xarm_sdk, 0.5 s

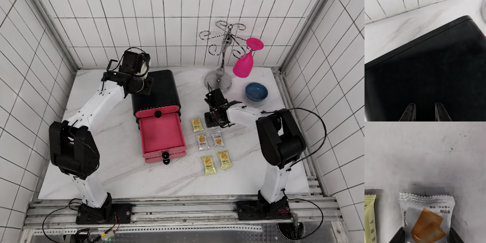R 395 -144 20, 37 7 -92, 18 -98 0, 42. L 469 149 201, 60 -19 -78, -31 -95 0, 22. Camera -109 22 884, 50 -2 -86, -3 -100 1
right.set_servo_cartesian([395.4, -143.5, 20.2, -179.8, -22.3, 10.4])
right.set_gripper_position(388)
left.set_servo_cartesian([469.3, 149.4, 200.5, -179.9, -39.0, -18.0])
left.set_gripper_position(205)

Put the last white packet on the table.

right.set_servo_cartesian([396.7, -142.9, 21.4, -179.8, -22.6, 10.4])
right.set_gripper_position(490)
left.set_servo_cartesian([463.9, 149.4, 178.0, -179.9, -35.4, -18.5])
left.set_gripper_position(199)
